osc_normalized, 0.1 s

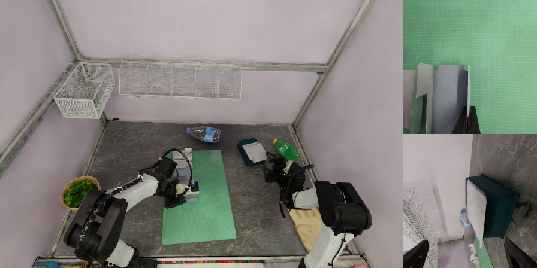R 468 -231 91, 89 37 -25, -24 -10 -97, 92. L 252 143 59, 9 -51 -86, -98 -18 1, 1. Camera -95 85 881, 66 1 -75, 7 -100 6

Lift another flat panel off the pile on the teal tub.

[0.003, 0.001, 0.001, 0.000, 0.000, 0.000, -1.00, 0.014, 0.003, -0.016, -0.001, 0.005, 0.001, 1.00]
